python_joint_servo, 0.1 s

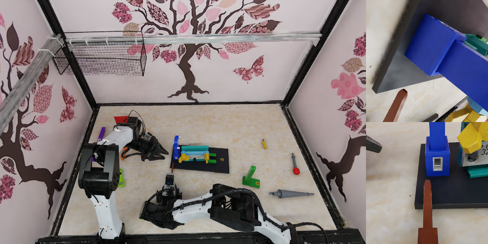R joints 78 135 85 -18 71 70, 246 110 33, 95 -7 -30, -9 -99 -4, 13. L joints -6 113 78 -54 51 -27, 350 141 90, -5 -77 -63, 39 -60 70, 23. Camera -126 64 894, 64 -1 -77, -3 -100 0
right.servo_j([1.366, 2.361, 1.485, -0.320, 1.243, 1.222])
right.gripper.move(0.013)
left.servo_j([-0.096, 1.973, 1.370, -0.946, 0.897, -0.477])
left.gripper.move(0.023)

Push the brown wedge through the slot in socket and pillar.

right.servo_j([1.348, 2.377, 1.471, -0.301, 1.290, 1.188])
right.gripper.move(0.000)
left.servo_j([-0.098, 1.976, 1.367, -0.957, 0.899, -0.481])
